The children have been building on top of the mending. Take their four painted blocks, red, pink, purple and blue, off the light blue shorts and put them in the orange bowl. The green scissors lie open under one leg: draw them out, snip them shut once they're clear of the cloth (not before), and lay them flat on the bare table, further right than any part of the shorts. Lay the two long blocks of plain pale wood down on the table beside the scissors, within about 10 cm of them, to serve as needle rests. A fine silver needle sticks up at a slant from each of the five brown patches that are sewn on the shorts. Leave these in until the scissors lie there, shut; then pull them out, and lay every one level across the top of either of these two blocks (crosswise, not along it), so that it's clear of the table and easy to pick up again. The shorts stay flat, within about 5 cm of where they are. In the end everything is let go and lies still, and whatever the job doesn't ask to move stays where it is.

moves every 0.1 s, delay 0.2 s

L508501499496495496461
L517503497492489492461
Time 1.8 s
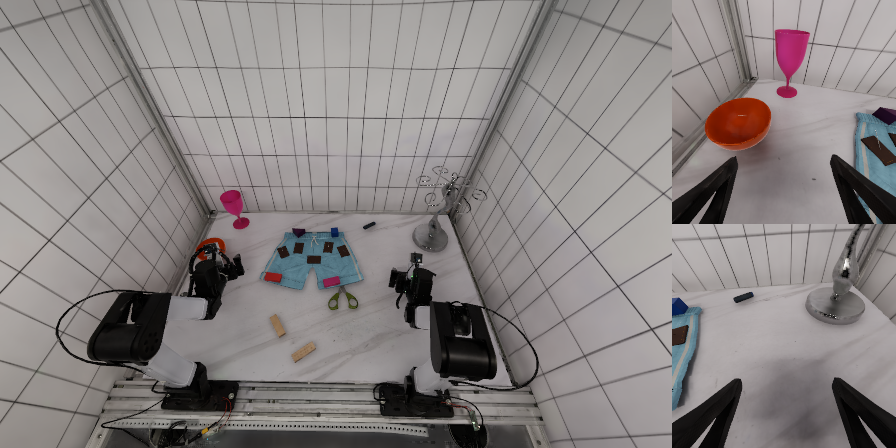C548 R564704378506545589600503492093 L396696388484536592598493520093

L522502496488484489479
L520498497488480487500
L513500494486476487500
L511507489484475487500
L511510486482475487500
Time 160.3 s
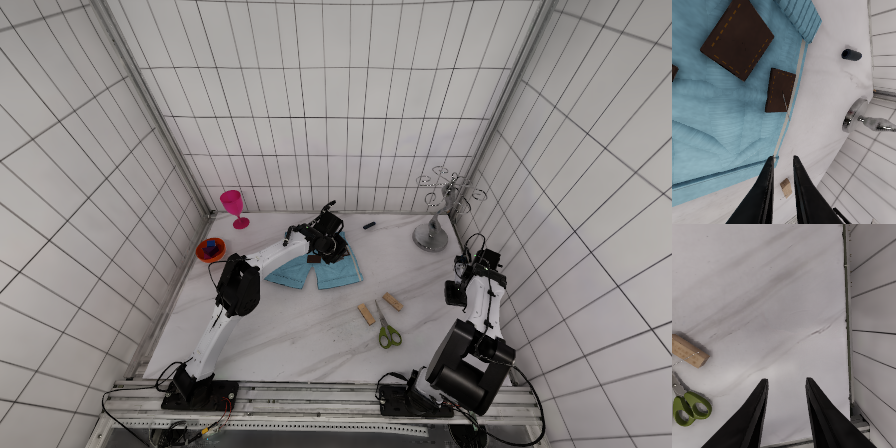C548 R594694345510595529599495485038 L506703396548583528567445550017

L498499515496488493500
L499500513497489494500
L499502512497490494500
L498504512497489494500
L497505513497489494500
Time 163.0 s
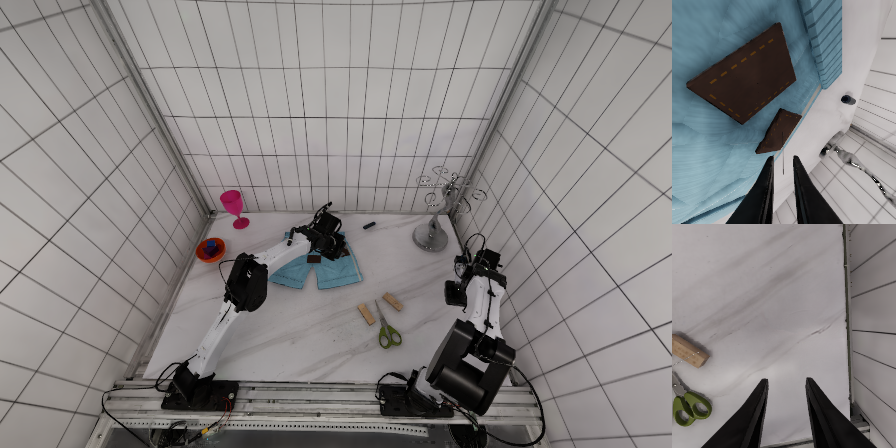C548 R594694345510595529599495485038 L506711407550580534543444571017

L505502497
L504503495
L504503495
L504503495
L503502497
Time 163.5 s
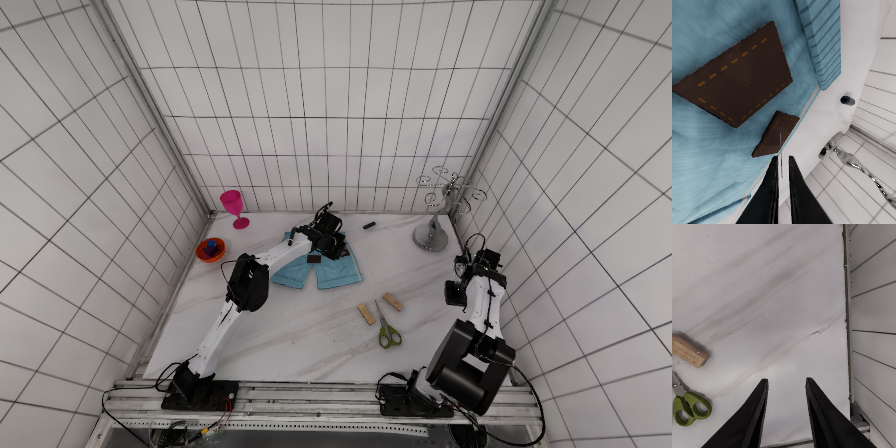C548 R594694345510595529599495485038 L507712407550580534543443570008

L502502498500501500492
L502501498500501500491
L501500498
L501500498
L501500499
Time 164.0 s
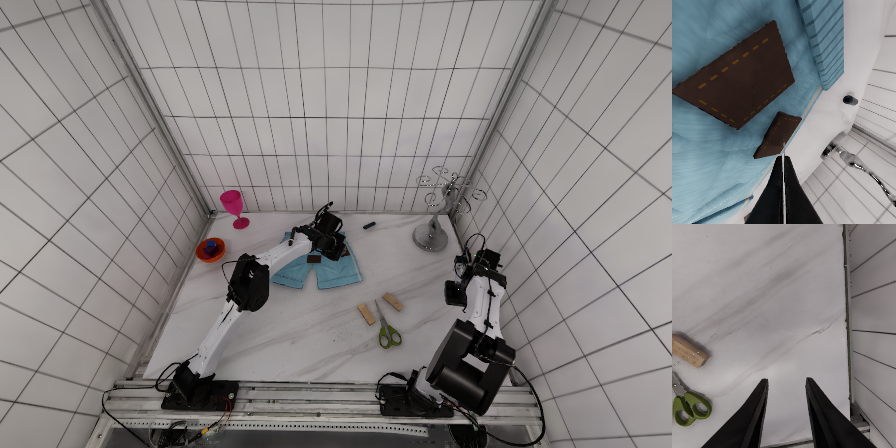C548 R594694345510595529599495485038 L507712407550580533544444570000

L502497495
L504493491
L505489487
L506484483
L506471483
L506458483
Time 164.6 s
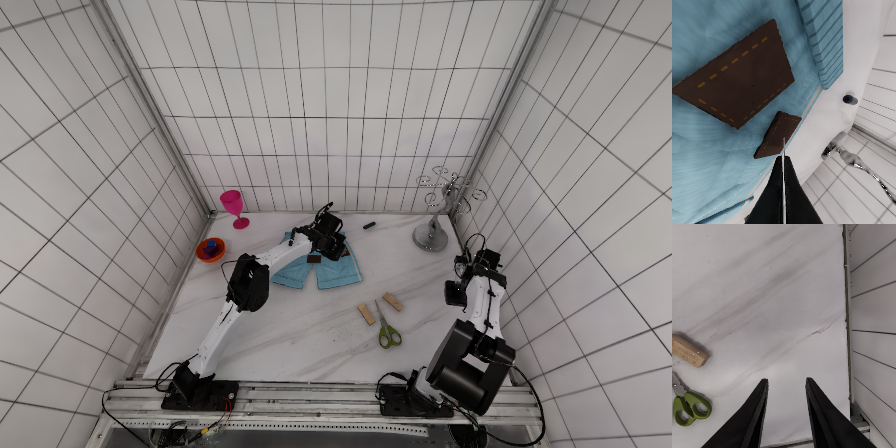C548 R594694345510595529599495485038 L507712407549580534544443569000

L511454480502505500500
L514452477507510501500
L515460475511514503500
L515468476515517505500
L514476477516518506500
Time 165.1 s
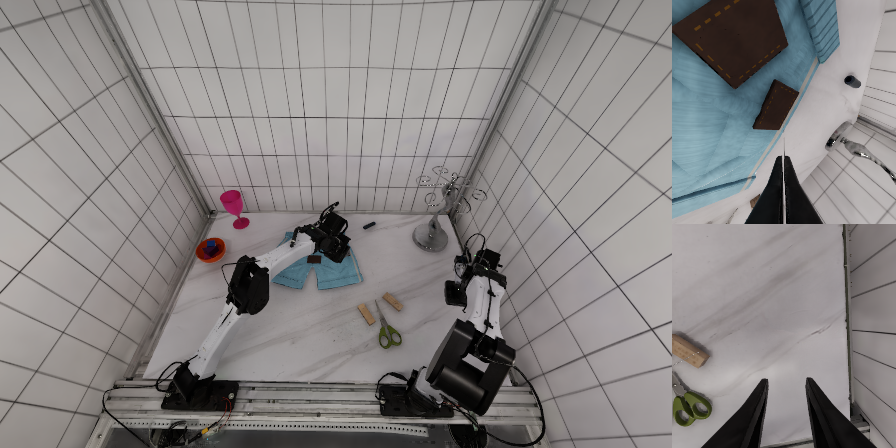C548 R594694345510595529599495485038 L511707400549582531551444566000

L515480481518519506500
L515480483520519505500
L516476485521519505500
L517473485522519504500
L519470487522519503500
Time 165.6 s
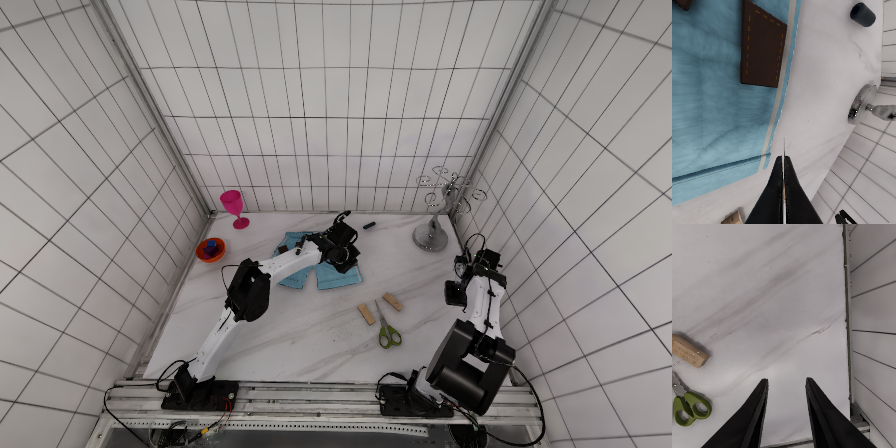C548 R594694345510595529599495485038 L518708388549583528571444543000

L518471486522519503500
L517472486522519503500
L517474486521519504500
L517474485521519504500
L518473486521519503500
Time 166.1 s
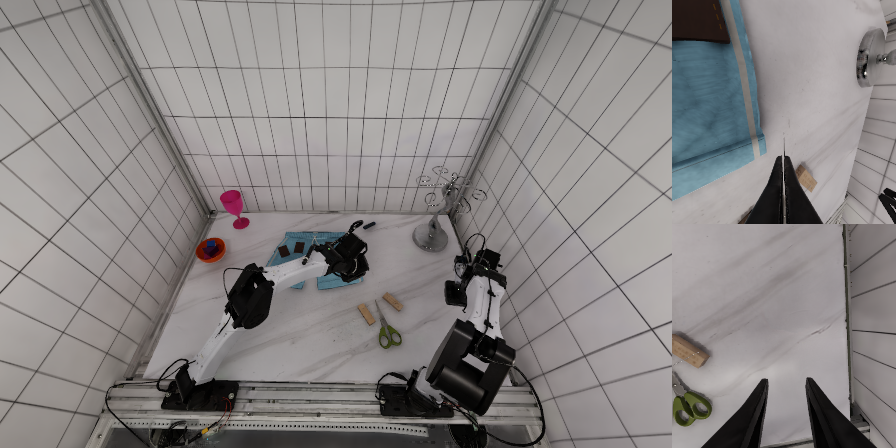C548 R594694345510595529599495485038 L526708377550582529584446508000

L517475485521519503500
L517475485521519503500
L518473485521519503500
L518472485521519503500
L519473485521519503500
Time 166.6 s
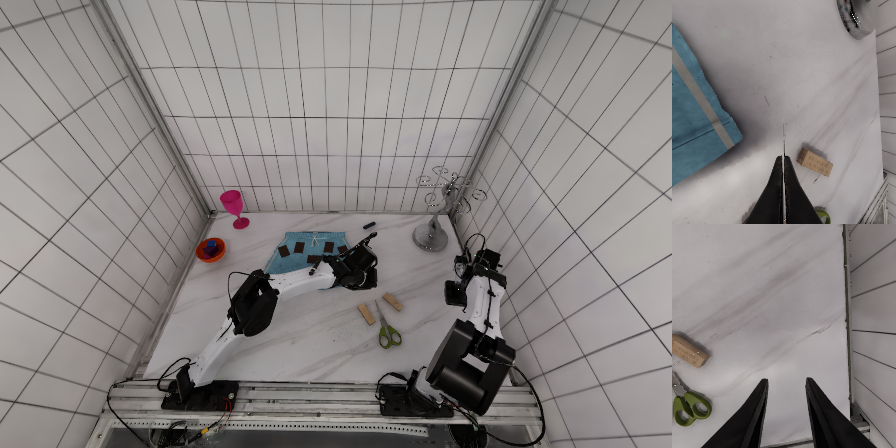C548 R594694345510595529599495485038 L532710369551581529586453479000

L518475485521519503500
L518476485521518503500
L518480487520518503500
L517483487519518503500
L514490493516514502500
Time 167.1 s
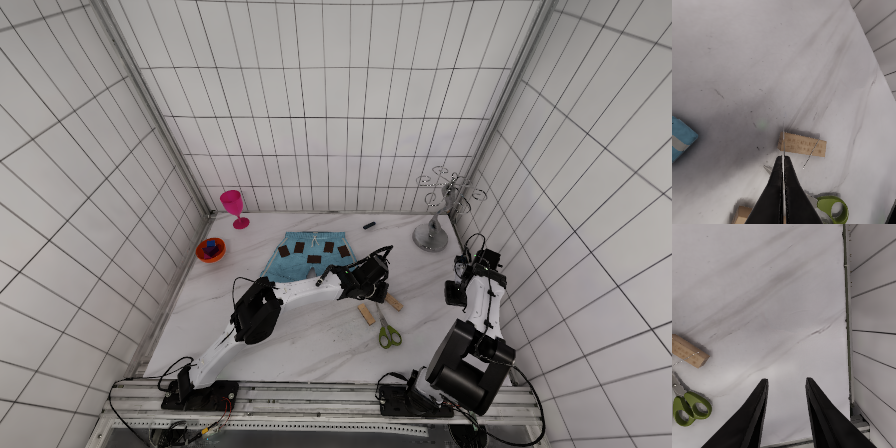C548 R594694345510595529599495485038 L540709359553580529579467448000

L511496498514510501500
L508500503511506500500
L504506505508503500500
L502510505505501500500
L501512505504500499500
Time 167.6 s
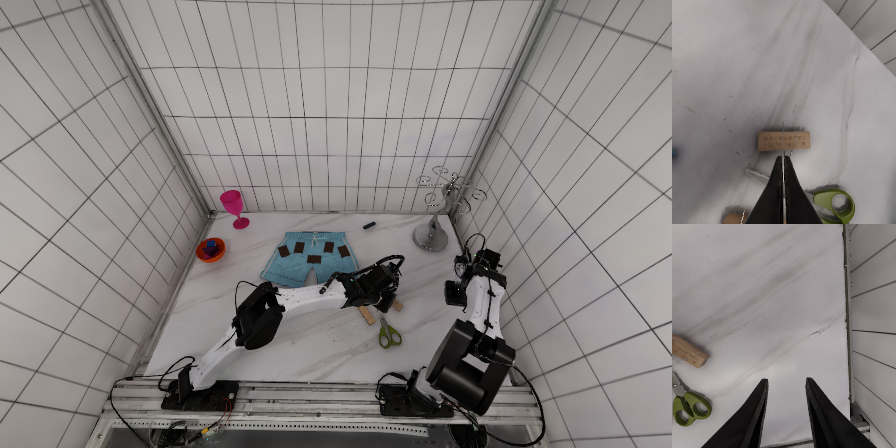C548 R594694345510595529599495485038 L544707354556577530569478431000

L501512505503499499500
L501511505503499499500
L502508506503498498500
L502505506503498498500
L501503506502498499500
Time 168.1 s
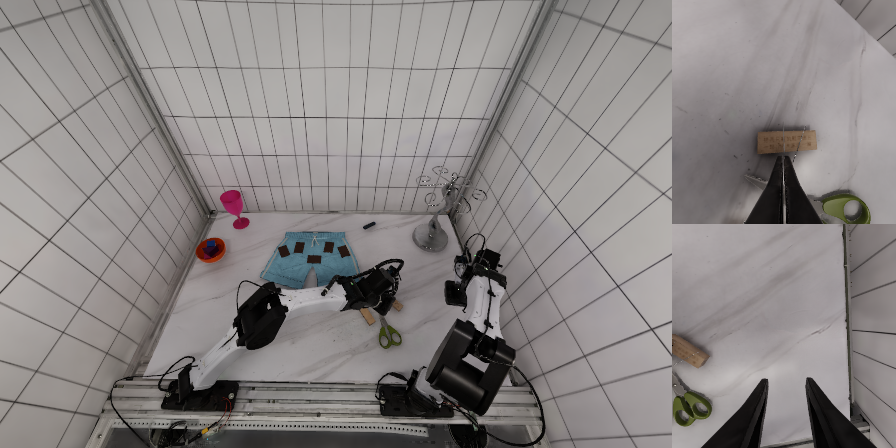C548 R594694345510595529599495485038 L544712354556577531567480429000

L501502505
L501501505
L501500505502498499500
L501500505502498499500
L501499505
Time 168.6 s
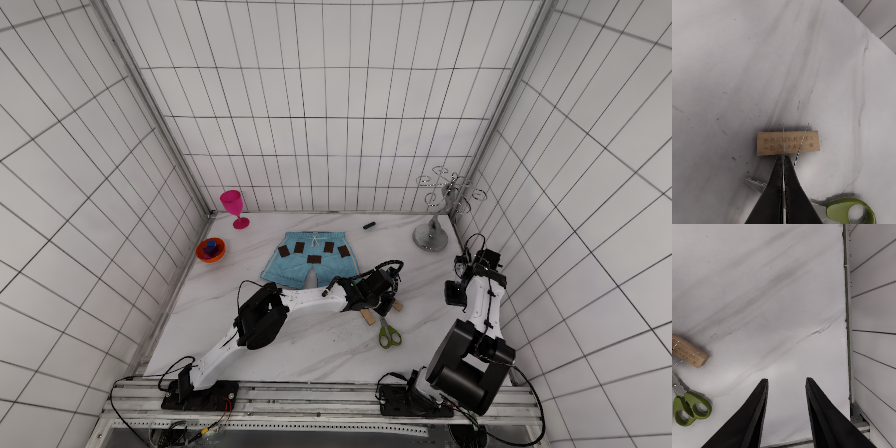C548 R594694345510595529599495485038 L544713354556577531567480429000

L501499504
L501499502
hold
hold
hold
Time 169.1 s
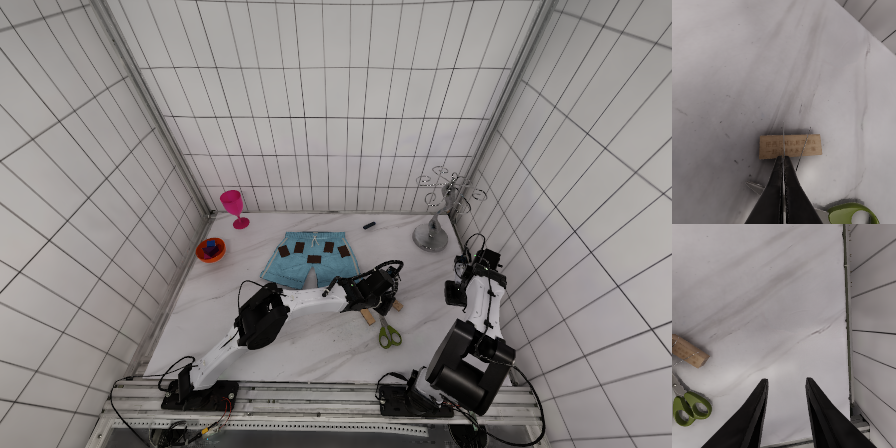C548 R594694345510595529599495485038 L545713355556576533568481429000

hold
L500500500500500499514
L500500500500500500510
L500500500500500500507
hold
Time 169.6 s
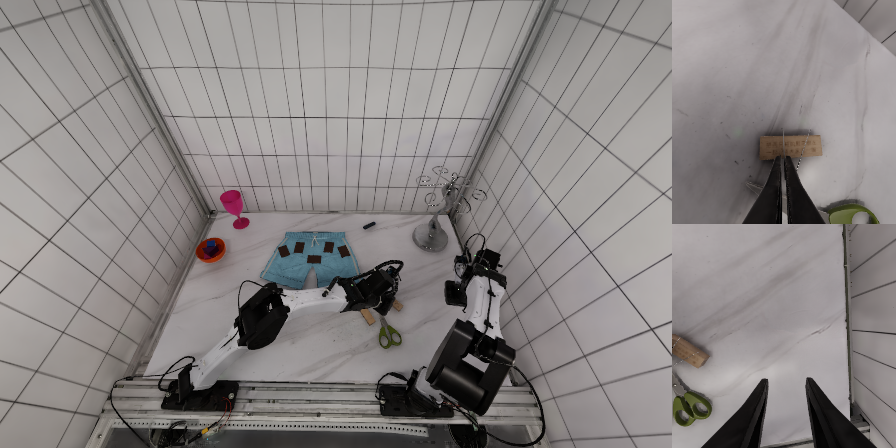C548 R594694345510595529599495485038 L545713355556576534568481429011

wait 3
L499490500
L499480500
L496468498500500500519
L494456498500500499519
L487449494500500498511
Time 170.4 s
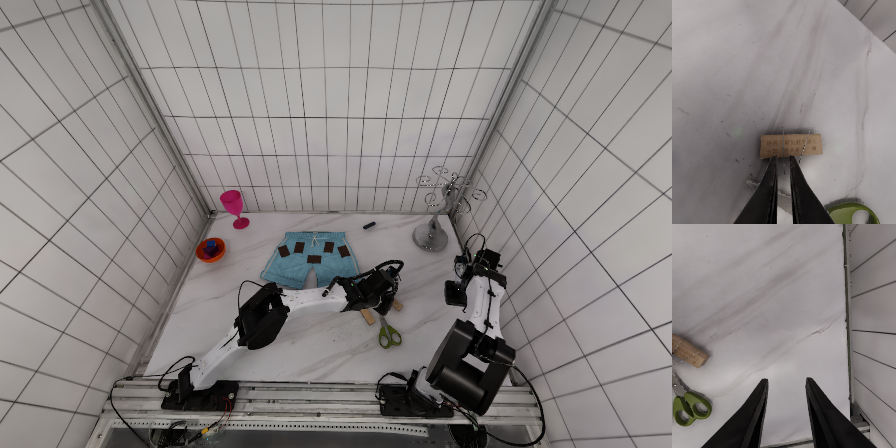C548 R594694345510595529599495485038 L544712355555577533568481429014

L484438492501500497500
L482432491502500495500
L480438490502500496500
L484458492
L489475494
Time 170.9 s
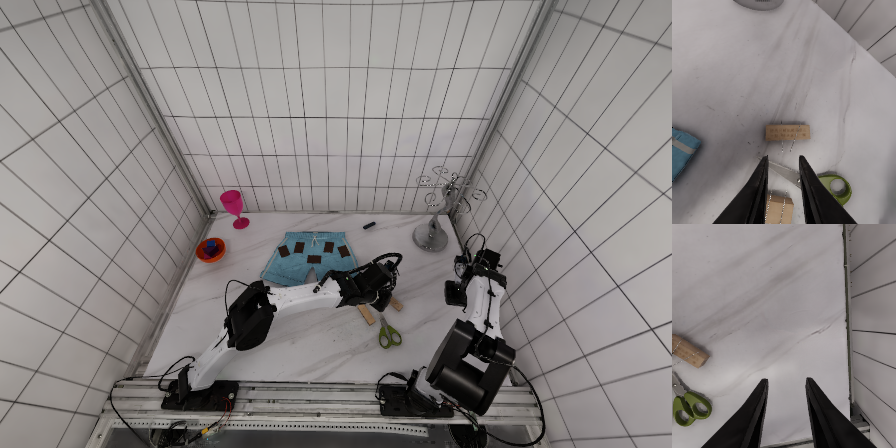C548 R594694345510595529599495485038 L540700353555577533568481429029

L493486496
L494489496
L495486497
L496485497
L497485498
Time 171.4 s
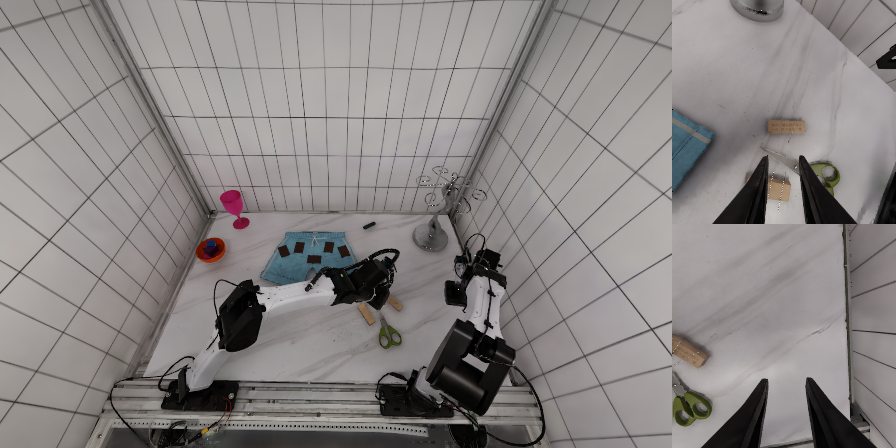C548 R594694345510595529599495485038 L538696352555577533568481429029

L499484499
L500489499
L500496499
hold
L500503500
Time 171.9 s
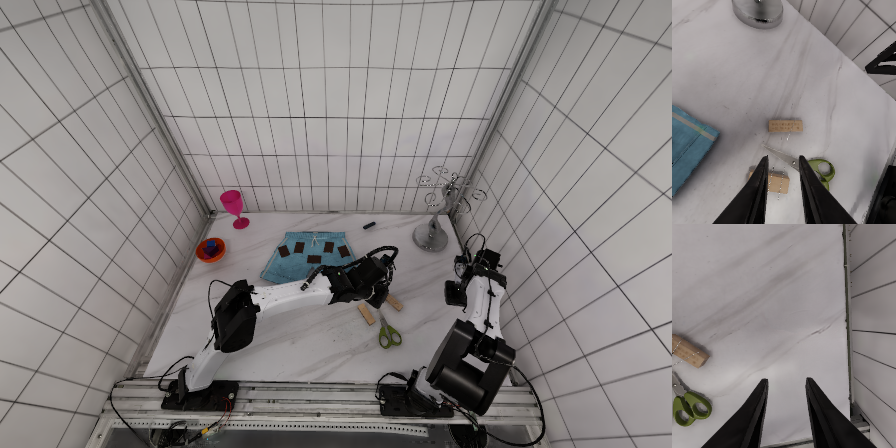C548 R594694345510595529599495485038 L537691351556576534568481429029

L500503500
L500503500
L500503500
L501502500
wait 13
L500502501
L500503500
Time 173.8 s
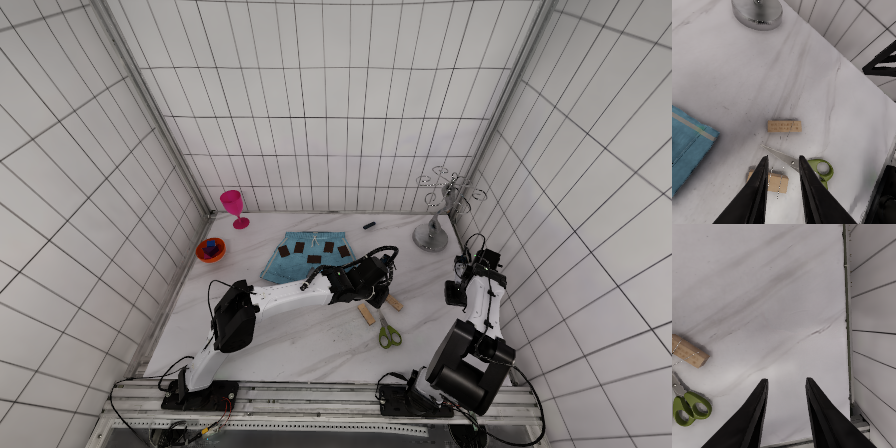C548 R594694345510595529599495485038 L537691351556575534568481429029

done
